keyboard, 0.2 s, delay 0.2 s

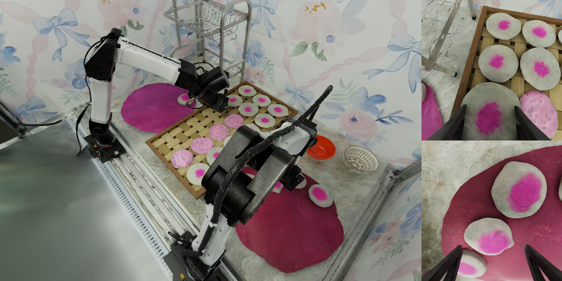R 224 615 322, 7 100 5, 62 -1 -78, 92. L 36 568 643, 41 76 50, 78 -2 -62, 64. Camera 672, 0 79 62, 100 0 0

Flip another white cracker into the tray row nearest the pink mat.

R> f1 L> a1 f3 x10
